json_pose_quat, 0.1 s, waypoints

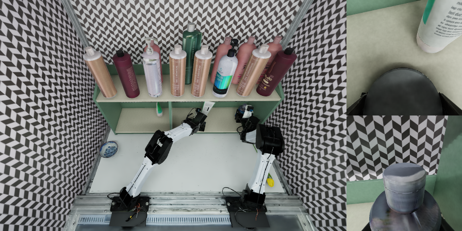R 567 -421 110, 99 -9 -7, -9 -100 -1, 58. L 494 -86 62, 68 -18 -71, -26 -97 0, 85. Camera -110 65 899, 63 1 -78, 0 -100 -1
{"right": {"position": [0.567, -0.421, 0.110], "rotation": [0.027, 0.730, -0.036, 0.682], "gripper": 0.058}, "left": {"position": [0.494, -0.086, 0.062], "rotation": [0.049, 0.916, -0.123, 0.379], "gripper": 0.085}}

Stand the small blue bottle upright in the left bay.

{"right": {"position": [0.567, -0.421, 0.139], "rotation": [0.030, 0.730, -0.033, 0.682], "gripper": 0.017}, "left": {"position": [0.494, -0.086, 0.092], "rotation": [0.050, 0.913, -0.124, 0.385], "gripper": 0.045}}
